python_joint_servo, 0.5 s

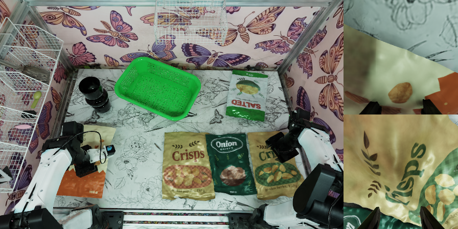R joints -20 96 63 -59 0 42, 264 -405 66, -1 1 -100, -89 -46 0, 54. L joints 10 77 49 -63 -1 76, 199 341 84, 0 1 -100, -91 -41 0, 46. Camera 19 14 897, 45 1 -89, 1 -100 0
right.servo_j([-0.357, 1.669, 1.107, -1.025, 0.007, 0.729])
right.gripper.move(0.054)
left.servo_j([0.168, 1.336, 0.859, -1.099, -0.022, 1.323])
left.gripper.move(0.046)

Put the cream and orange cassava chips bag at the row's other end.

left.servo_j([0.352, 1.486, 0.729, -0.829, -0.018, 1.456])
left.gripper.move(0.045)
